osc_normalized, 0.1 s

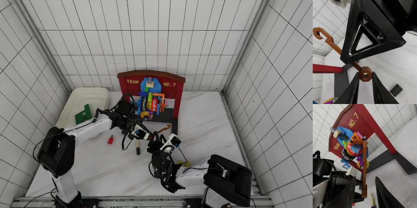R 276 -76 173, 100 4 -4, -1 -70 -71, 41. L 290 -27 143, -17 -82 -55, -76 46 -46, 27. Camera -120 -62 880, 64 0 -76, 0 -100 0

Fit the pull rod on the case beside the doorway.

[0.016, 0.000, -0.001, 0.000, 0.000, 0.000, 0.10, 0.000, 0.000, 0.000, 0.000, 0.000, 0.000, 1.00]
